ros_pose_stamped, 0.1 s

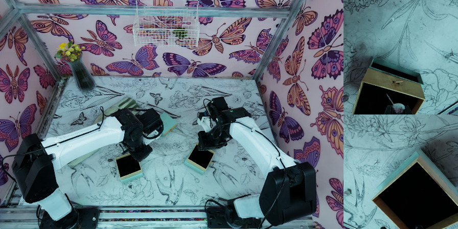R 240 -195 130, 4 29 -96, 23 -93 -28, 27. L 214 55 120, 3 -1 -100, -73 -68 -1, 12. Camera -93 -48 851, 56 -3 -83, -1 -100 3
right_pose: {position: {x: 0.2399, y: -0.1950, z: 0.1302}, orientation: {x: -0.982, y: -0.114, z: -0.036, w: 0.145}}
right_gripper: {position: 0.0266}
left_pose: {position: {x: 0.2137, y: 0.0551, z: 0.1197}, orientation: {x: -0.917, y: 0.398, z: -0.017, w: 0.001}}
left_gripper: {position: 0.0116}

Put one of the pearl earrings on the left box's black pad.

right_pose: {position: {x: 0.2514, y: -0.1835, z: 0.1235}, orientation: {x: -0.991, y: -0.055, z: -0.025, w: 0.121}}
right_gripper: {position: 0.0265}
left_pose: {position: {x: 0.2023, y: 0.0848, z: 0.1228}, orientation: {x: -0.885, y: 0.464, z: -0.040, w: -0.014}}
left_gripper: {position: 0.0083}
